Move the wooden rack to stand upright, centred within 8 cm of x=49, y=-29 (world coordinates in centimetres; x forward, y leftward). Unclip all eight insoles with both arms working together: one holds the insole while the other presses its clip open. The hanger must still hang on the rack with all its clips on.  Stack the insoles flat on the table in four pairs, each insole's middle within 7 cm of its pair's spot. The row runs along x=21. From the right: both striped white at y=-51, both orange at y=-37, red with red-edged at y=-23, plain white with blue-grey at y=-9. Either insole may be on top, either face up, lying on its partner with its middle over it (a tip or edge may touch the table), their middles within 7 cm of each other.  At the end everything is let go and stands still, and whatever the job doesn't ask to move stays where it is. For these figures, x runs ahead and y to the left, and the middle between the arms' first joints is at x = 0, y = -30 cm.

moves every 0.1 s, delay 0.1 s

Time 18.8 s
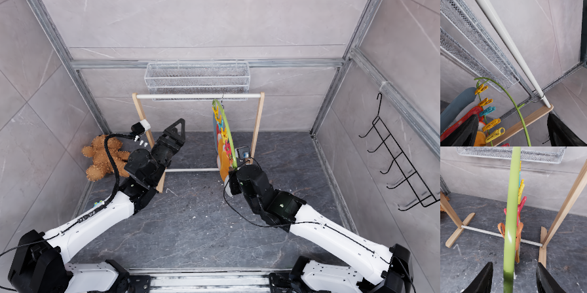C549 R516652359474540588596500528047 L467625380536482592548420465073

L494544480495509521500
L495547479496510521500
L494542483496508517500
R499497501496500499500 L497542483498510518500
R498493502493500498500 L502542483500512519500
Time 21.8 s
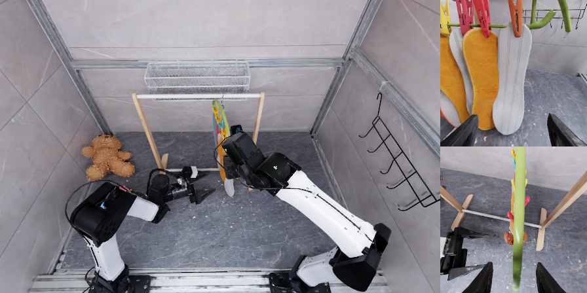C549 R513644361481566572597500525047 L493683363595500532532496405073

L498509495
L497507497
L497508497
L497509497498498501500
L497509498498498501500
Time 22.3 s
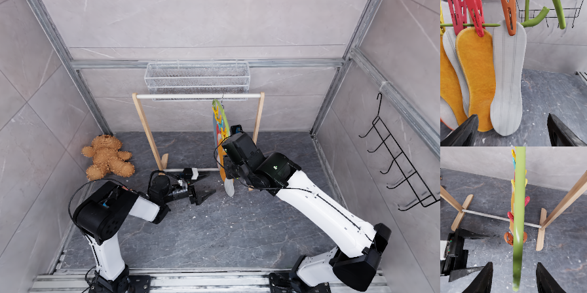C549 R513644361481566572597500525047 L494683362595499531531498405073

L497508499498498501500
L498506501
L498503501
L499501501
L499501501
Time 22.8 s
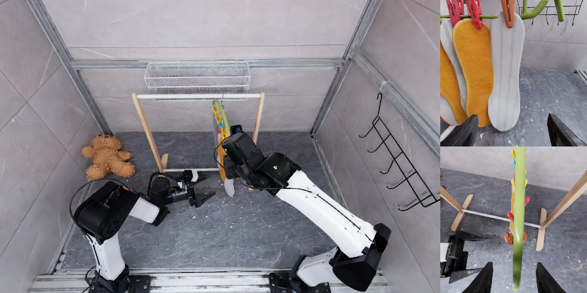C549 R513644361481566572597500525047 L493685361595501531531497405073

hold
hold
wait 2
L511498506500503501500
L522495512501505501500
L534492518502508502500
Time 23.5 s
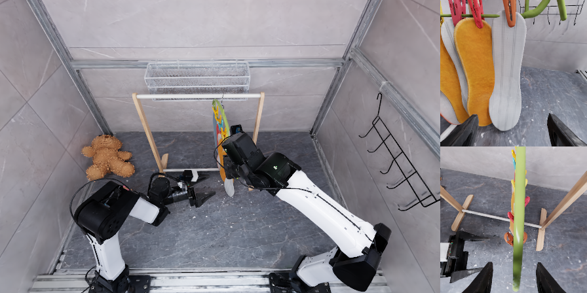C549 R513644361481566573597500525047 L494685362595501531531497405073

L537492520502509502500
L533495516501508503500
L521501509499506503500
L518503505498505503500
L517503504498504502500
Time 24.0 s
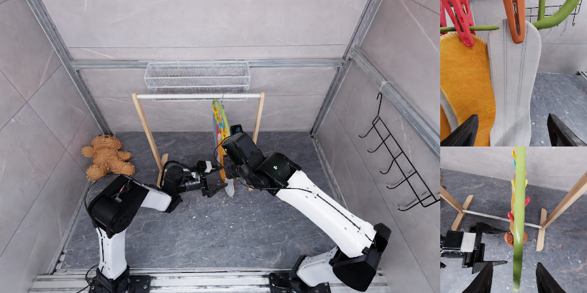C549 R513644361481566573597501525047 L506682369597500525525501403073

L519501505499504502500
L517499504499504501500
L514498504
L512499504
L512499504
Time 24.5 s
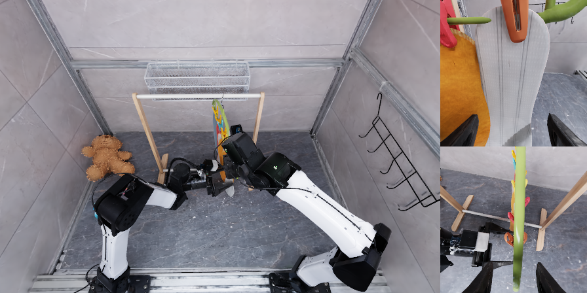C549 R513644361481566573597501525047 L511683370598501521521501402073

L512499504
L512498505
L509498505
L506498505
L504499505
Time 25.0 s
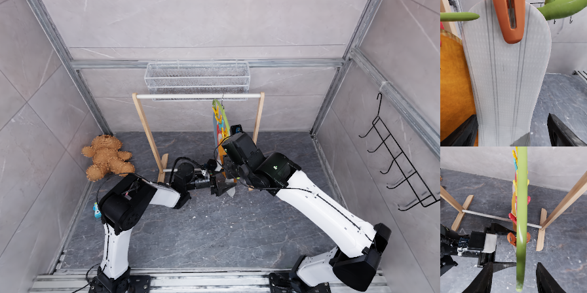C549 R513644361481566573597501525047 L515683370598501520520501402073

L503498505499500501495
L503498504499500501495
L502498503500500501492
L501499501500500500492
L501500501500500500492
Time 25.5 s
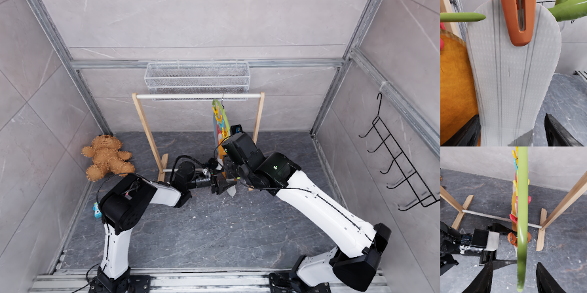C549 R513644361481566573597501525047 L515683371598502520520500402065

L501499500500500500492
L501499500500500500492
L500500500500500500492
L500500500500500500492
L500499500501500500492
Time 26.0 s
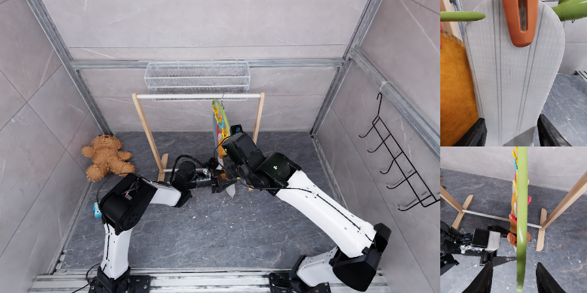C549 R513644361481566573597501525047 L515683371598503520520500402050

L500499500501500500492
L500499500500500500492
L500499500500500500492
L500499500500500500492
L500499500500500500495
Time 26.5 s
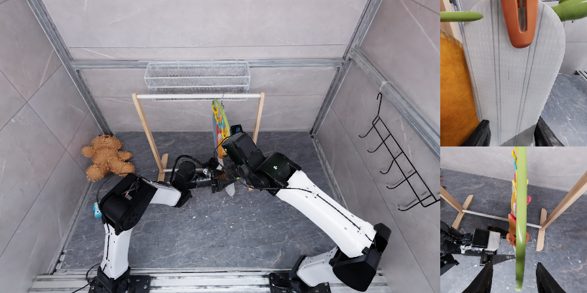C549 R513644361481566573597501525047 L515683371598503520520500402043

L500499500500500500506
hold
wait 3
R502503509
R503507517
R502507517
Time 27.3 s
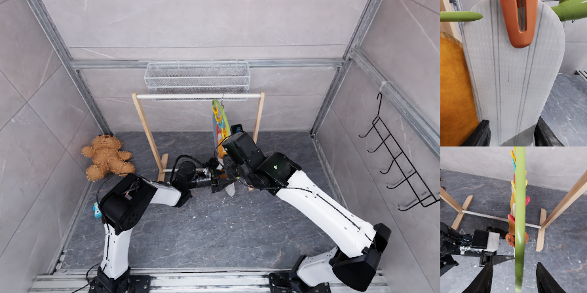C549 R514644362481566573597501524047 L515683371598503520520500402043

R497511515500499499500
R493513511
R494515511
R496515509
R497515507498498498500
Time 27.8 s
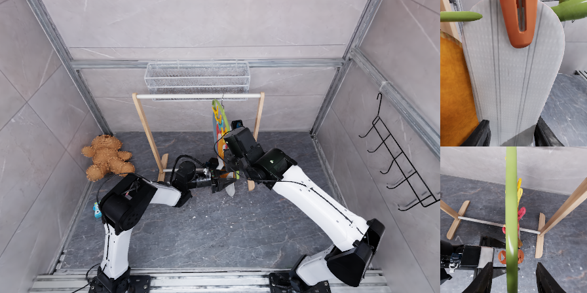C549 R514646368482565574597501523047 L515683371598503520520500402043

R496514506498498498500
R496515506498498499500
R497516506
R497516506
R497515504498498498500
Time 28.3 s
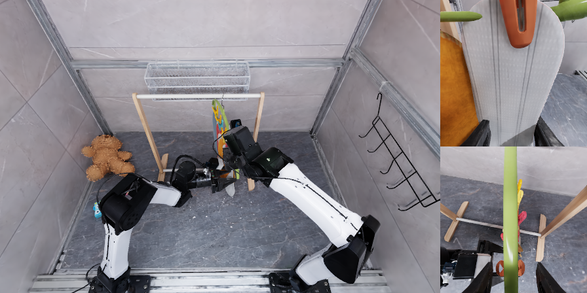C549 R513648371482565574597501523047 L515683371598503520520500402043

R497513502498498498500
R498512500498498498500
R499511499498498498495
R499511499498498498495
R499509498498499499491
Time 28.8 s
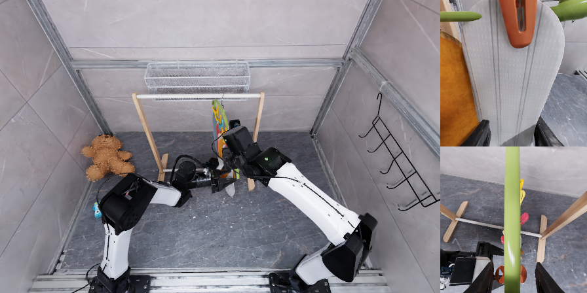C549 R513649372482565574597500524044 L515683371598503520520500402043

R499505499499499500491
R500503499500500500491
R501502500500500499491
R502501499500501499491
R502502498499501499491
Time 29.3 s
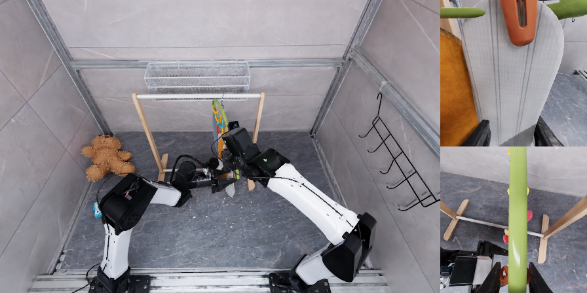C549 R512651372480565573597501525028 L516683371598503520520500402043

R503502498499501499491
R503503498499501499491
R502503497499500499491
R502503497498500499492
R502503497498500499493
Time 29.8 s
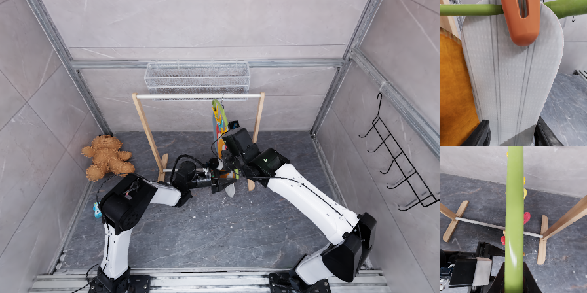C549 R512650373481565574597501524014 L516684371598504520520500402042

R502503497498500499494
R501503497498500499495
R501503497498500499495
R501503497498500499495
R501503497499500499506
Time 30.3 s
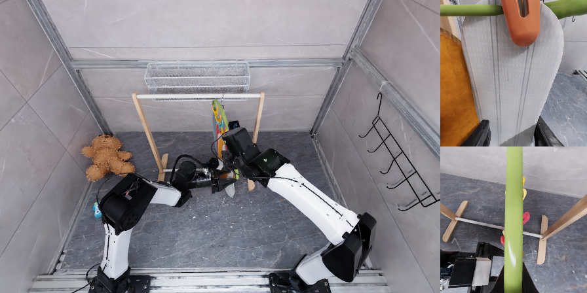C549 R512650373481565574597500524012 L516683371598503520520500402042

R501502498
R501502498
R501502499
R500502499
hold
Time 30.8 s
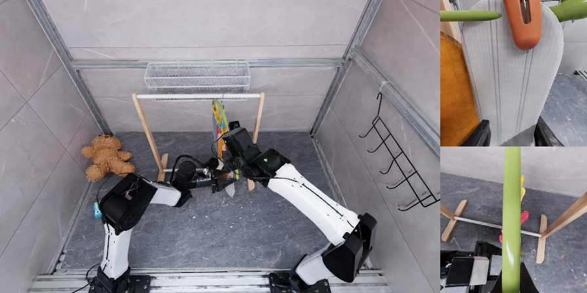C549 R513650372482565574597500524012 L516683371598503520520500402042

L496502499499500504500
L492504497497500509500
L486507495494500516500
L482511492491500522500
R499500500 L477519491489500526500
R500498499499500500500 L473523492488500528500
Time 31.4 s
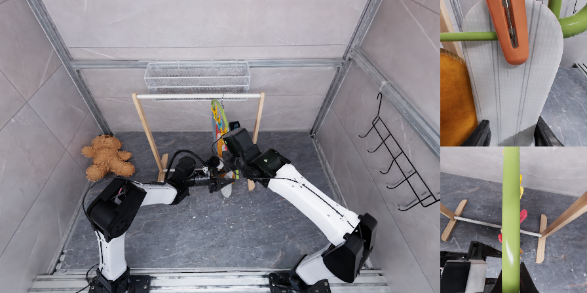C549 R513651372482565574597500524012 L513681369597515520520500402042

R500495499498500500500 L471526491487500530500
R500493499 L468529488486500531500
R500491498498499499500 L463529482485500532500
R499491500 L459526478484500532500
R499490503 L455522473484499532500
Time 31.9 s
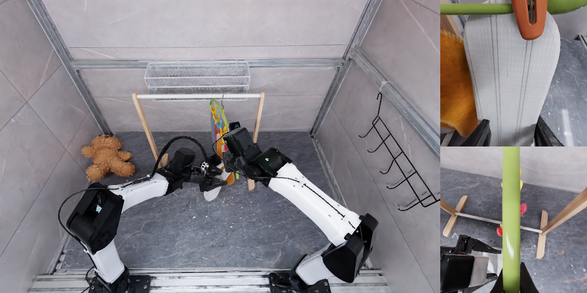C549 R513651370482568571597501525012 L505684367587546517520498402042

R499491504 L454518470484498532500
R498491505502500500537 L458520462483494530500
R497492505502500500537 L463523458482491528500
R496490506503500501520 L472528453482485524500
R494484509505500504500 L481531449482481520500
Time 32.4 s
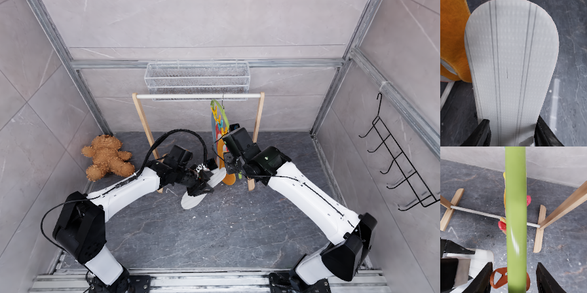C549 R514653369484572568597498525048 L492686358567572515528494404042

R496474501506500505500 L484536448482477518500
R499470492506500504500 L485536453483474517500
R501466486502500502500 L486534458484471516500
R505463481498500499500 L486533460485470515500
R505461485495500498500 L488532461485469515500
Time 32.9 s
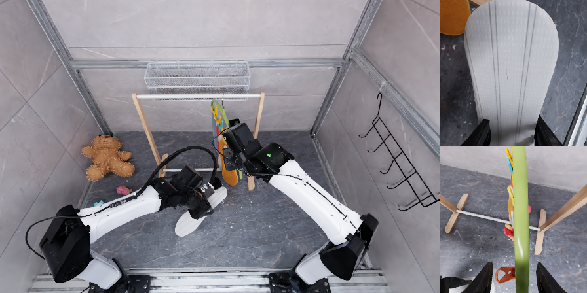C549 R513644368482569570597500526048 L491694340550585516550487414042

R505473491492500496500 L489531462486469515500
R504496494491501494500 L499531466485469515500
R504511493491501494500 L506533470484470516500
R504514492493500496500 L502531481487476514500
R503507495496500498500 L511524493489481512500
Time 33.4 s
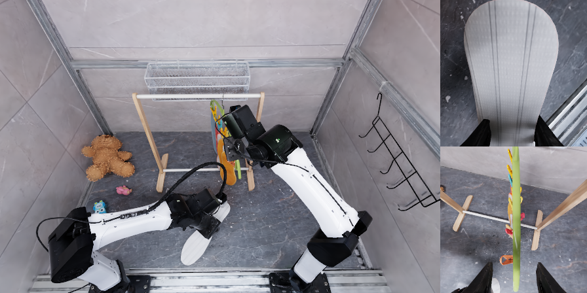C549 R514634366483573567597498526048 L496702325534593515574484434042

R501502498 L518516500491485510500
L530514504491487509500
L520516500492491508500
L517518497491493509500
L517518499490494510500
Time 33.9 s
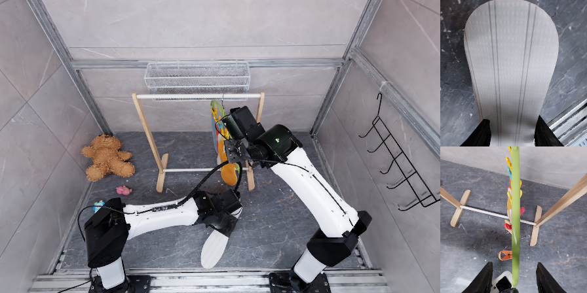C549 R515635365484574565597498526048 L509705328529595513583482447042

L528517502489494509500
L519518498490496508500
L516520495489496509500
L517520494489496510500
L528520497488496509500
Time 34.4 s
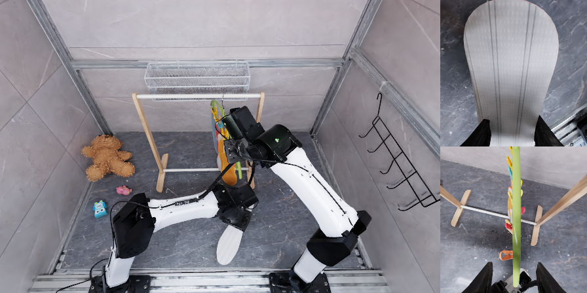C549 R514635365484575565597498526048 L523705332528595510586480452042

L518521494489497509500
L514525493488497511500
L514526494488497512500
L515525495489497511500
L505533492489497512500
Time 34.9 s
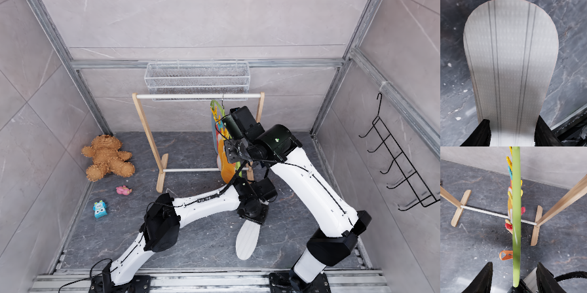C549 R514635365484575565597498526048 L539706337529595506587476456042

L493540488489498514500
L487544489490498514500
L486547490492499513500
L484539490493499512500
L485530491493499510500
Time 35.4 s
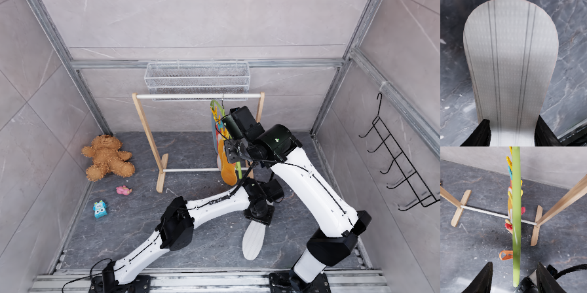C549 R514635365484575565597498526048 L543713337525597502588478458042

L486525491494499509524
L486524491494499509524
L486524491494499509514
L486524491494499509500
L487522492495499508500
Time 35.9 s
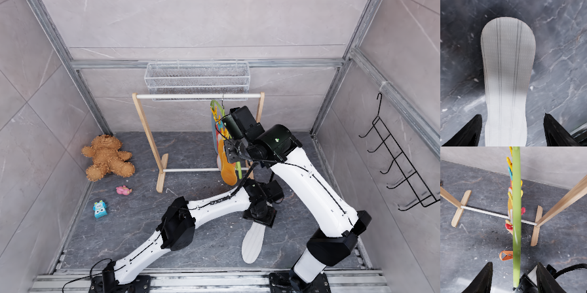C549 R514635365484574565597498526048 L542715337523597501589479459065

L490515494496499506500
L494498495498499503522
L496485496499500500522
L499475496500500498512
L502468497501500496500
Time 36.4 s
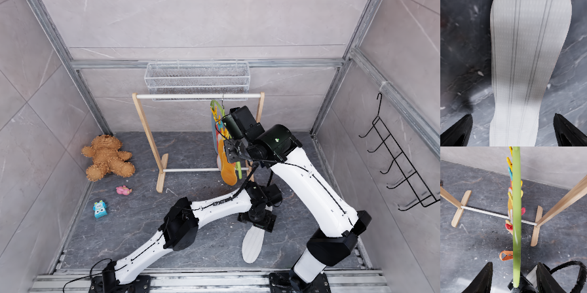C549 R514635365484574565597498526048 L539720334516599496590484461086

L504463498502500494500
L506462499503501494500
L506461499503501493500
L507458500504501492500
L506460499503501492500
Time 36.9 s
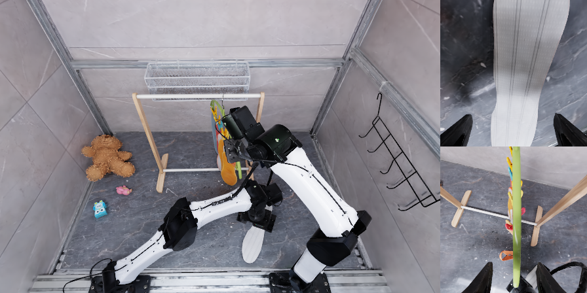C549 R514635365484574565597498526048 L538717333515599495591484461086

L506460499503500493500
L506460499503500493500
L506460500504501493500
L505463500504501493500
L505466500503501493500
